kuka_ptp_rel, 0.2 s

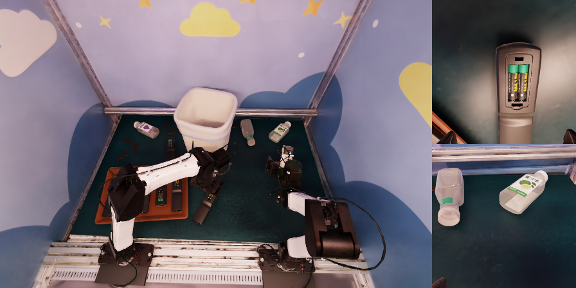R joints -1 83 24 38 3 1, 387 -322 122, 93 -6 -37, -7 -100 0, 93. L joints -51 114 93 -66 -2 -27, 249 4 98, 6 -2 -100, -42 -91 -1, 77. Camera -123 -55 895, 61 3 -79, 4 -100 -1

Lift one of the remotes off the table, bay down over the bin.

R: PTP_REL {A1 0.89, A2 -3.12, A3 -2.65, A4 2.29, A5 0.39, A6 -4.46}
L: PTP_REL {A1 -0.76, A2 0.20, A3 -2.07, A4 2.27, A5 0.01, A6 -0.42}
L: GRIP(76.4)
